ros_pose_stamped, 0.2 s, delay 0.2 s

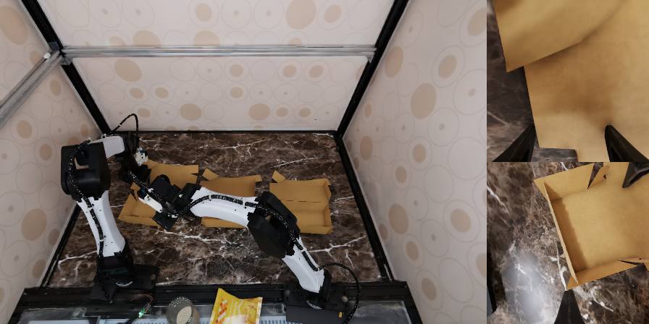R 176 216 110, 15 52 -84, 95 -32 -3, 0. L 359 398 14, -1 -1 -100, -2 -100 1, 70. Camera -177 -82 887, 62 5 -78, 10 -100 1
right_pose: {position: {x: 0.1764, y: 0.2156, z: 0.1098}, orientation: {x: -0.782, y: -0.556, z: -0.221, w: 0.175}}
right_gripper: {position: 0.0000}
left_pose: {position: {x: 0.3586, y: 0.3985, z: 0.0145}, orientation: {x: 1.000, y: -0.008, z: -0.004, w: 0.004}}
left_gripper: {position: 0.0698}

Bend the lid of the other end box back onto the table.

left_pose: {position: {x: 0.3507, y: 0.3952, z: 0.0105}, orientation: {x: 0.992, y: -0.002, z: -0.013, w: -0.127}}
left_gripper: {position: 0.0605}
